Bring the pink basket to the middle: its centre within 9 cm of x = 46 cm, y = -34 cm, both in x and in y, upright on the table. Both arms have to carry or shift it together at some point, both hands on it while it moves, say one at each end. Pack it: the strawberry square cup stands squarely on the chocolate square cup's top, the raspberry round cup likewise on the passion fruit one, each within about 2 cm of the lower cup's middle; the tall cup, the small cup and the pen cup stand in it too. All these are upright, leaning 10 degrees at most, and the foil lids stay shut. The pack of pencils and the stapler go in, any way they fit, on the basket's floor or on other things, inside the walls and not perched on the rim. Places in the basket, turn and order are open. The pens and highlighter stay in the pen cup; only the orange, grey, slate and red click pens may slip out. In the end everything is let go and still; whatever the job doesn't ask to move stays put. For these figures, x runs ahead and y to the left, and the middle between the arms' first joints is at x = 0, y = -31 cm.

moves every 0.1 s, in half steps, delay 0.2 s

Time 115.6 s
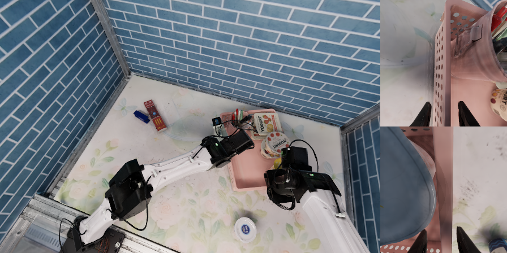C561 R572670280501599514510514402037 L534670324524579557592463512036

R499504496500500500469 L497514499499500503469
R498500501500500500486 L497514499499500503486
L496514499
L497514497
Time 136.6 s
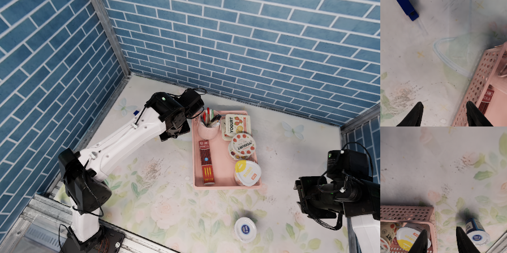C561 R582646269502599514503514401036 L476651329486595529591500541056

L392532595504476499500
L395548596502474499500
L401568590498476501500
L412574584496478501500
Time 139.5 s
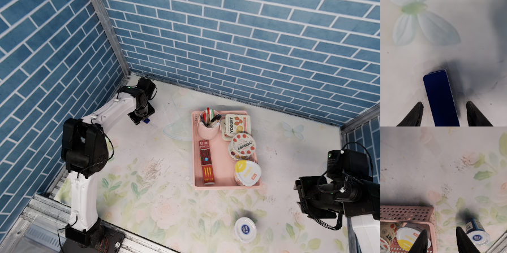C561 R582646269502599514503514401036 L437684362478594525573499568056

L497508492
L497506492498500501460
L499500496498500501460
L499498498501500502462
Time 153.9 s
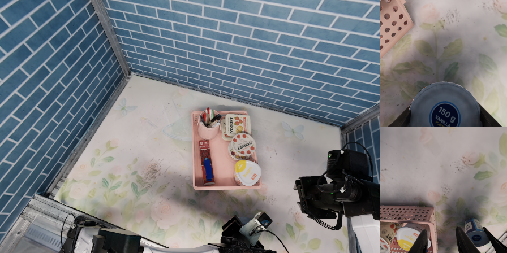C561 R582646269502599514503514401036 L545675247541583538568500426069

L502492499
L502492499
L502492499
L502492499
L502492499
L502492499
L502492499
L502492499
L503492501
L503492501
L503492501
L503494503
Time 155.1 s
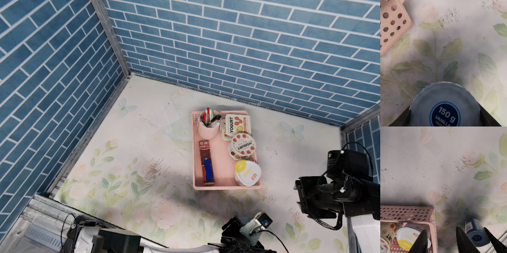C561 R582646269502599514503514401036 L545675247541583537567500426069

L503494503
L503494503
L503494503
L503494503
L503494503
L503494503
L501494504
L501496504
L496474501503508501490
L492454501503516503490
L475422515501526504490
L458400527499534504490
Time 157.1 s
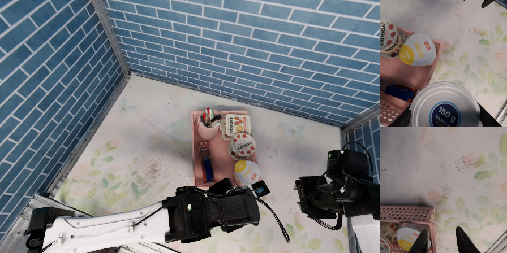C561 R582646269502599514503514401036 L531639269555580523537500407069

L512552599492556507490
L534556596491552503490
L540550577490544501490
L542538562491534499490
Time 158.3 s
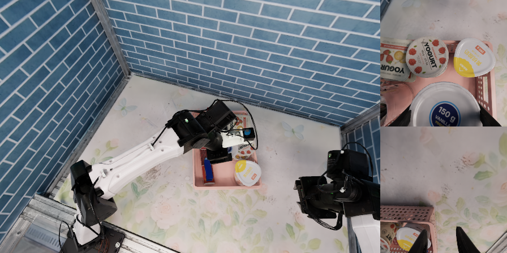C561 R582646269502599514503514401036 L530642306556582508507504400069

L506516492494504500490
L503500495
L499494498
L500496500
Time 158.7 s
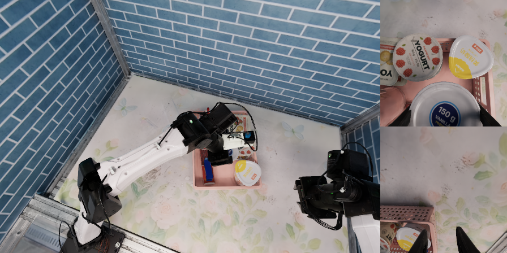C561 R582646269502599514503514401036 L532647305556583502504499400069

L498496501
L498496501
L498496501
hold
L498496501
L498494501
L500494500
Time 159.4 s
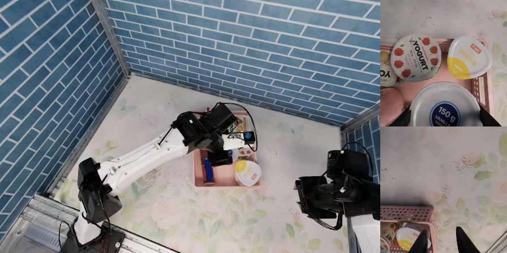C561 R582646269502599514503514401036 L532647304556583501504498400069

L501492502
L501492502
L499494503
L501494502
L501492502
L500494500
L505516503504498494490
L510538505508498491490
L508564504506498494490
L510570505504498494490
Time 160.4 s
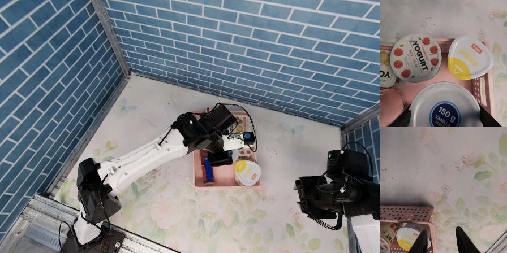C561 R582646269502599514503514401036 L532649304556583501504499400069

L513560508504498494490
L515552508506498494490
L515550508504498494490
L510560505
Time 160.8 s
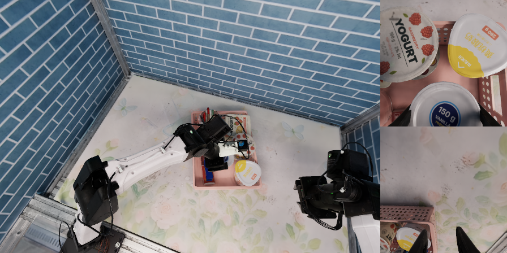C561 R582646269502599514503514401036 L531661304556583501504499400069

L504566501500498500490
L501574497497498503490
L501560497
L504548499
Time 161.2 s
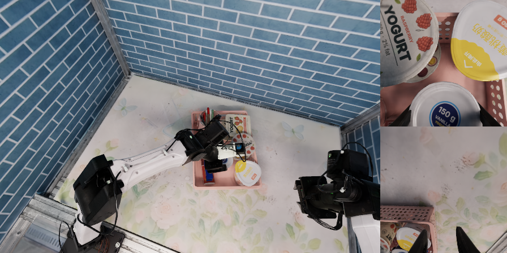C561 R582646269502599514503514401036 L531668304558581503504501400069

L504540499
L501538497496500506490
L499540496496500508490
L496538495496500508490
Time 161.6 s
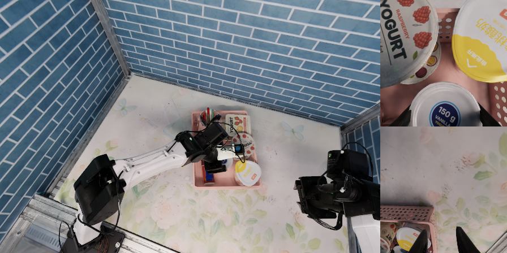C561 R582646269502599514503514401036 L531669304559581504504501400069

L499522496
L499508496
L499500498500500500516
L499500498500500500516
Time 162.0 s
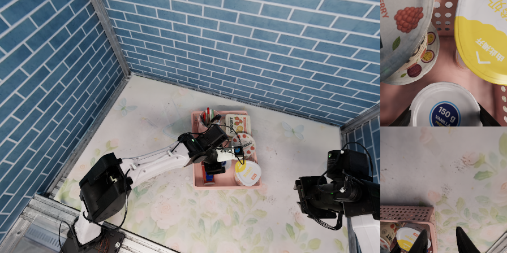C561 R582646269502599514503514401036 L531675304556583502504500400069

L500498500500500500514
L495502497
L495502497
L495502497
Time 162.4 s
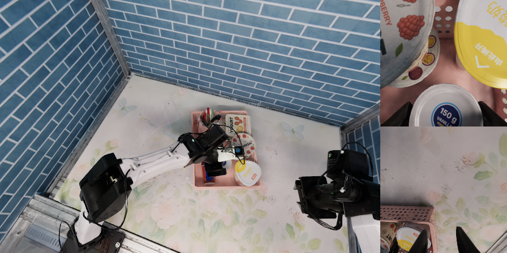C561 R582646269502599514503514401036 L532674304557582503504501400083

L492504494497500503500
L487506492496498506500
L487490492496500506500
L487474492496500506500
L494448494498502501500
L504422499503504495500
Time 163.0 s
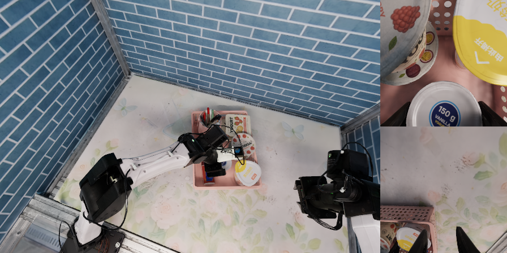C561 R582646269502599514503514401036 L531675303555583502504499400083

L475410506504508492500
L442406511504508492500
L398410517503510495500
L360426530501506497500
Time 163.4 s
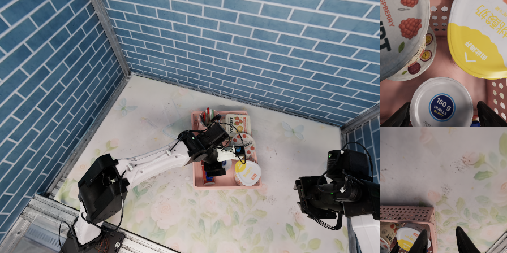C561 R582646269502599514503514401036 L529670303555584500503499400083

L342442533498506501505
L342450525498508501505
L348450519498512501506
L353448513498512501500
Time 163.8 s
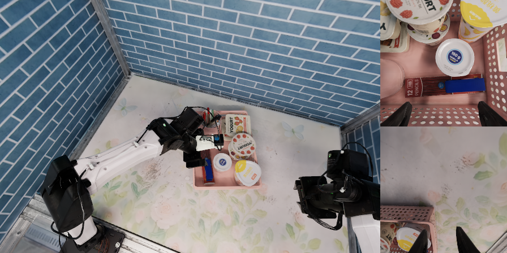C561 R582646269502599514503514401036 L509659309555583502504500400087

L358446518497510499500
L363448518497508497500
L385454515497506497500
L410454515501504496500
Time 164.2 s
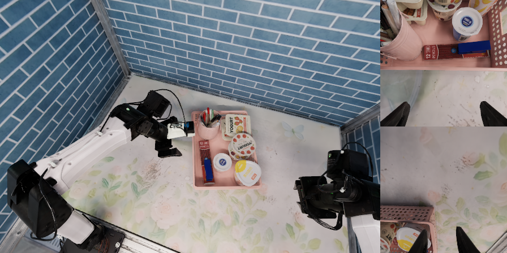C561 R582646269502599514503514401036 L485652317555584503505500400091

L453456503502506493500
L480464492502506493500
L496468487502506493500
L498470488502506493500
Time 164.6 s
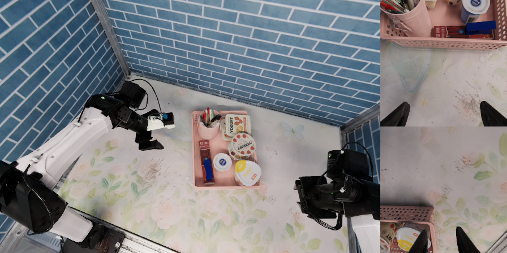C561 R582646269502599514503514401036 L471650321554584503507499400091

L499472490502504493500
L499472492502504493500
L498474494503502495500
L499482498
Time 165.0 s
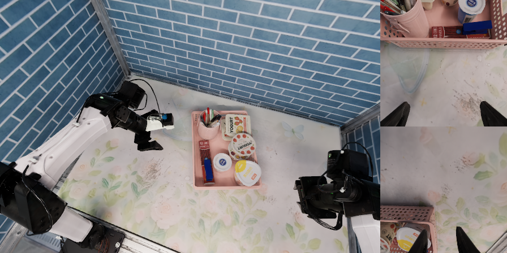C561 R582646269502599514503514401036 L471649320555584501505499400091

L497494499
hold
L498504501
hold
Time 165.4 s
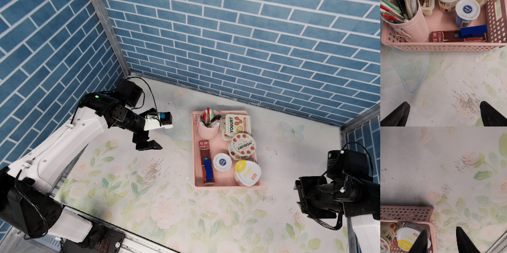C561 R582646269502599514503514401036 L471645320557582502504500400091

hold
hold
hold
hold
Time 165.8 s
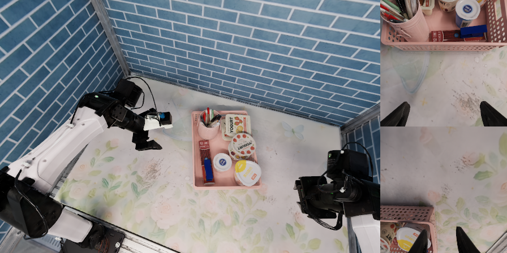C561 R582646269502599514503514401036 L471645320557582502504500400091

hold
hold
hold
hold
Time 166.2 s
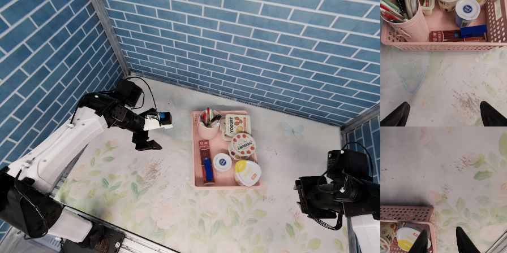C561 R582646269502599514503514401036 L471645320557582502504500400091

hold
hold
hold
hold
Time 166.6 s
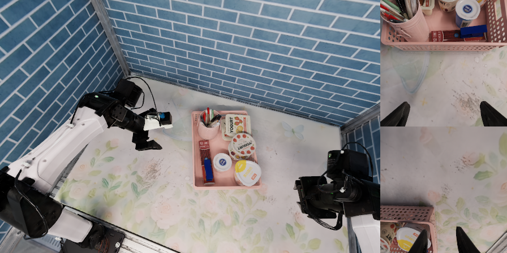C561 R582646269502599514503514401036 L471645320557582502504500400091

done
